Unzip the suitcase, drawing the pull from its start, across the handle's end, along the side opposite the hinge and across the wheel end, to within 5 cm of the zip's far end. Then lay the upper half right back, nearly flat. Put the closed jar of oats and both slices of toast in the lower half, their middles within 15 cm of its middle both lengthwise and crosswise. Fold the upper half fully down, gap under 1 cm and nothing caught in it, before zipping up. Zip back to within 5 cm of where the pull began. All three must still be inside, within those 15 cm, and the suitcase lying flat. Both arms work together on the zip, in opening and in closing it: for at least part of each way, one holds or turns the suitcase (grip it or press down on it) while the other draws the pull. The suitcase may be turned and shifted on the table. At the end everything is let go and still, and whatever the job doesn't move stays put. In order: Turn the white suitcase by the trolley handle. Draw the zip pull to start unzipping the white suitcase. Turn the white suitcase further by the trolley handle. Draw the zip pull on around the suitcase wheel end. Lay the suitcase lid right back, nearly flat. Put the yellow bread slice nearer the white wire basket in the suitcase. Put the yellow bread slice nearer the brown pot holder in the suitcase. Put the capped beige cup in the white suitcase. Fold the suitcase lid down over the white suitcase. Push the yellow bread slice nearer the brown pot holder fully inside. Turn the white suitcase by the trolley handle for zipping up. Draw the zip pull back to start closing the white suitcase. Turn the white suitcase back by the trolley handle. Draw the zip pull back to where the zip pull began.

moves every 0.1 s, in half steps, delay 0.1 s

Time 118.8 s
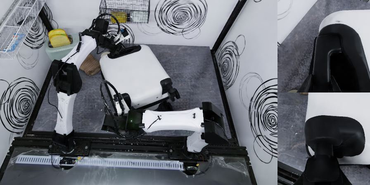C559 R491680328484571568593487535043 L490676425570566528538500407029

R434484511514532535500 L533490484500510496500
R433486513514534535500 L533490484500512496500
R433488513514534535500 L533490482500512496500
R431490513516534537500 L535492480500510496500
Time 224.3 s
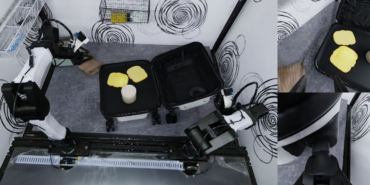C559 R614689347493558581597484520043 L446659399570557543553499415044

R529350527524502463500
R531352527526502461500
R537356528530502457500
R529350525526504459500
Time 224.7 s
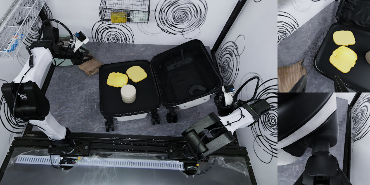C559 R612684347493560579597486520043 L446659399570557543553499415044

R525350523520506461500
R527352525524504459500
R519340523522506457500
R523358521524506459500
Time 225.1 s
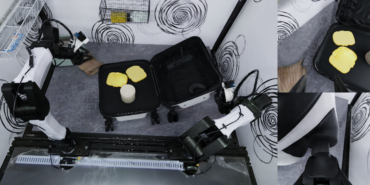C559 R610679347494565576597486520043 L446659399570557543553499415044

R513344521520506459500
R519356521526504459500
R515350521524506457500
R503340520526506457500
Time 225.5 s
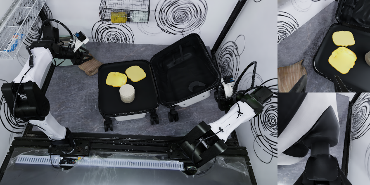C559 R607673347495570571597487519043 L446659399570557544553499415044

R507350522528506459500
R497338522530504459500
R509356522532504460500
R505352522532504460500
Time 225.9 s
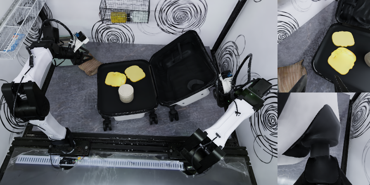C559 R603666347498574567597486519043 L446659399570557544553499415044

R491344520536502460500
R497352520538502460500
R483342521544502462500
R497358520544500464500
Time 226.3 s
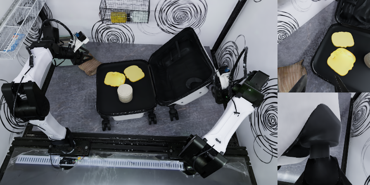C559 R598660346500577563597485518043 L446659399570557544553499415044

R491354522544500466500
R477346521547500470500
R485352523547500468500
R471346521551500472500
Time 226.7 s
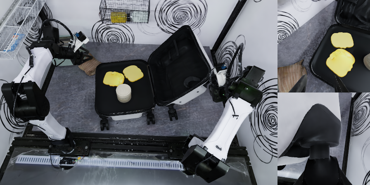C559 R593655345501579562597485517043 L446659399570557544553499415044

R475352519551500474500
R461350518549502484500
R475360521551502486500
R463358520552504494500
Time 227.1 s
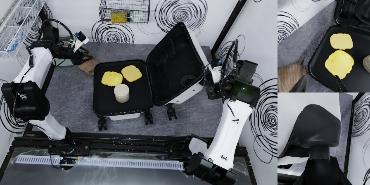C559 R586650344502579561597485517043 L446659399570557544553499415044

R471368521552504494500
R453362520552506508500
R441360523553506519500
R457368526555506517500
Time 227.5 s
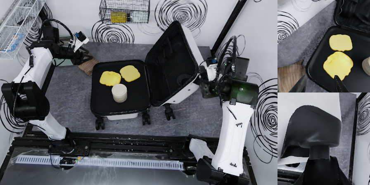C559 R578646342499581559598490515043 L446659399570557544553499415044

R449370528553508525500
R441374529552510534500
R425368532554512541500
R418366536556512549500
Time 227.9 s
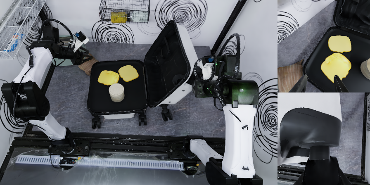C559 R568642339492582556599502510043 L446659399570557544553499415044

R414370536554512549500
R414372538553512552500
R438374543556512543500
R436374545554510541500
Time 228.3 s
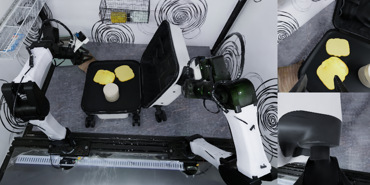C559 R556640336483582555599516505043 L446659399570557544553499415044

R428374545554508539500
R438372553556508537500
R453374558558506537500
R441380555556504537500
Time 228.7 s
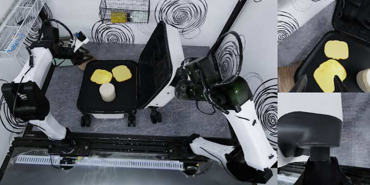C559 R550640334483583553598519503043 L446659399570557544553499415044

R445378557558504537500
R451376560560504537500
R431378557556500541500
R435378557556500541500
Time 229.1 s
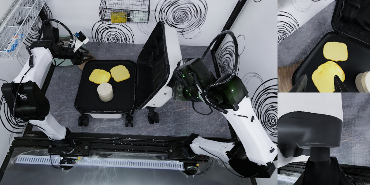C559 R547640333484583553598518502043 L446659399570557544553499415044

R441378559556500541500
R420384554554500543500
R424384554554500543500
R429386555552500546500
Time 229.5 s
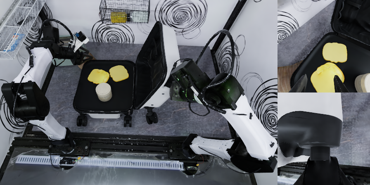C559 R544639333486582556599516501043 L446659399570557544553499415044

R410392552548496546500
R414392552548496546500
R412394552546498548500
R392404545544496548500
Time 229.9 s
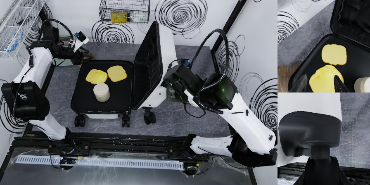C559 R541639332487580558599515502043 L446659399570557544553499415044

R398404547542496550500
R378412542542496550500
R390414543539494552500
R382416540537496554500
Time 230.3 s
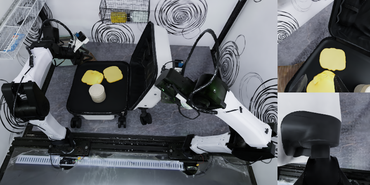C559 R535639332488578561599513504043 L446659399570557544553499415044

R370426536535496554500
R384420538537498554500
R374426536537498556500
R371428534535498556500
